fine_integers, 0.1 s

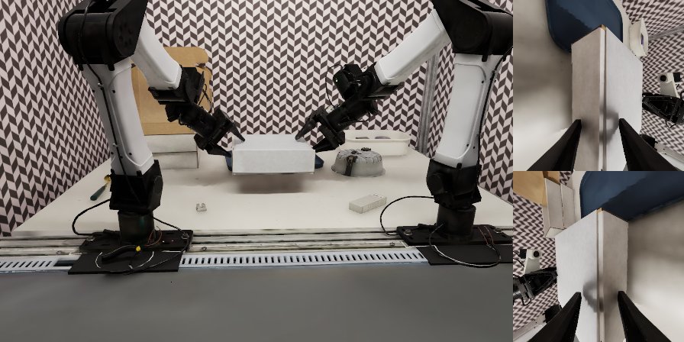R 314 -64 116, 32 71 -63, 1 -67 -74, 48. L 302 127 114, 41 -67 -62, 4 -66 75, 48. Camera -633 101 340, 95 -3 -30, -4 -100 0
31387,-6382,11585,-22789,1507,-3808,4799,30185,12734,11443,22632,2605,4628,4823

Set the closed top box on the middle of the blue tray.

34689,-3388,17192,-21373,-223,-3671,4768,34081,9553,16980,21297,1326,4728,4832
